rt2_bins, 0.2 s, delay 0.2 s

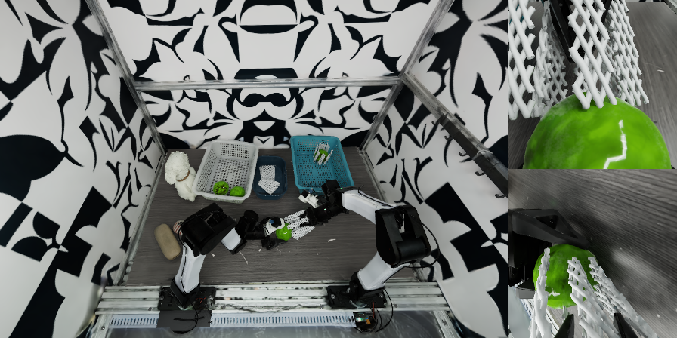R 256 -137 72, -10 70 -71, 30 -66 -69, 31. L 234 -58 27, 13 -93 -34, -99 -13 0, 68. Camera -127 63 907, 63 0 -78, -1 -100 0

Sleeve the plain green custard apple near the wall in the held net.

0 127 129 128 128 127 128 164 128 128 128 128 128 128 93
